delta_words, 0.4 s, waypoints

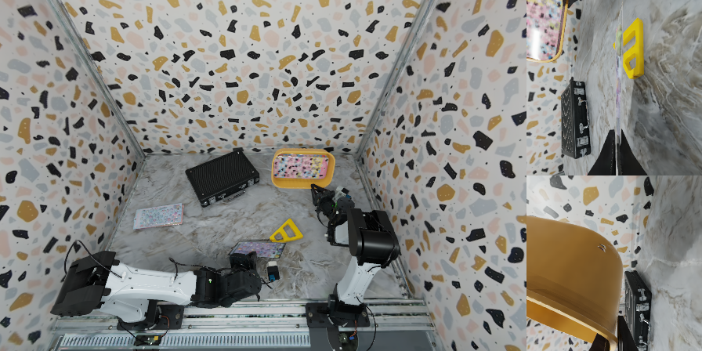R 215 747 560, -39 6 92, -1 100 -7, 6. L -25 748 279, 38 51 77, 17 78 -60, 4. Camera 880, 1 77 64, 100 -1 0

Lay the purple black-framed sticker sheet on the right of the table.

R left 2 up 6 away 1 tipaway 2 ccw 1 close 6 L right 47 down 49 near 19 tipaway 17 cw 14 tipleft 16 close 4
